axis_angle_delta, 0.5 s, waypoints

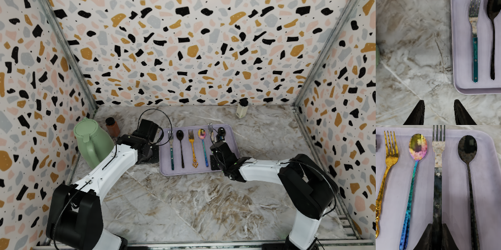R 385 -82 38, 70 9 -71, 11 -99 -1, 11. L 337 217 126, 40 2 -92, 6 -100 0, 39. Camera -111 68 875, 64 -2 -77, -2 -100 0

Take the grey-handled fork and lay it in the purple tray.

right position: -0.8 -0.8 -2.2; rotation: -0.40 0.91 -0.15 2.9; gripper: 0.0
left position: 0.4 0.0 -0.1; rotation: 0.62 -0.67 0.40 1.1; gripper: 4.0
